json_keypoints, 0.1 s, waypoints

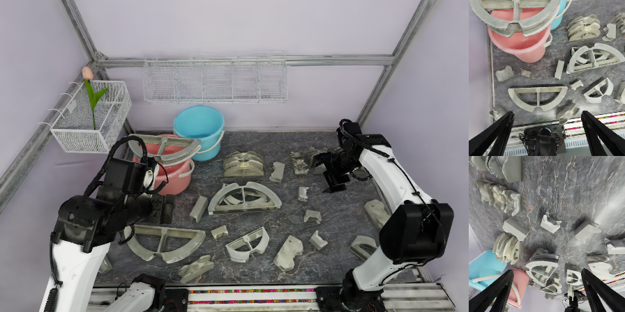R 345 -248 170, 20 29 -94, -92 -27 -28, 92. L 180 264 306, 55 -7 -83, -14 -99 0, 92. Camera -122 62 864, 64 -1 -77, -1 -100 0
{"right": {"points": [321.7, -282.2, 282.7, 396.8, -232.7, 185.6, 294.0, -263.2, 154.7]}, "left": {"points": [113.5, 273.1, 406.1, 172.2, 209.1, 306.2, 187.4, 319.7, 306.7]}}

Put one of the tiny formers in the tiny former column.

{"right": {"points": [346.0, -293.3, 237.2, 417.4, -248.7, 135.1, 306.9, -247.0, 119.5]}, "left": {"points": [114.7, 273.0, 406.3, 172.1, 208.7, 305.9, 187.8, 319.2, 306.2]}}
